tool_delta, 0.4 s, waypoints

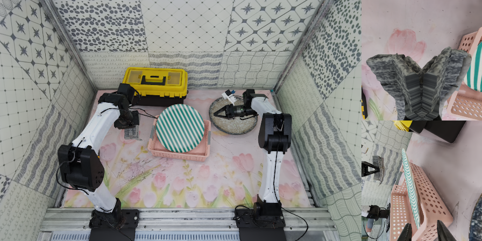R 178 821 592, -95 32 5, 30 85 43, 32. L -234 761 486, -4 97 22, 99 0 15, 10. Camera 933, -1 83 56, 100 1 0

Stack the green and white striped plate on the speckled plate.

R507487537513493485501 L500500500500500500490
